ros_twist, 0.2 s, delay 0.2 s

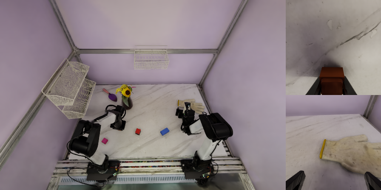R 403 -303 59, 92 -19 -35, -19 -98 5, 93. L 261 224 20, 11 -1 -99, -17 -99 -1, 31. Camera -127 59 890, 64 -2 -77, -2 -100 1

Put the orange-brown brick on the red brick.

right_twist: {linear: {x: 0.000, y: 0.000, z: 0.000}, angular: {x: 0.00, y: 0.00, z: 0.00}}
right_gripper: {position: 0.093}
left_twist: {linear: {x: -0.050, y: -0.197, z: 0.126}, angular: {x: 0.00, y: -0.02, z: -0.22}}
left_gripper: {position: 0.018}
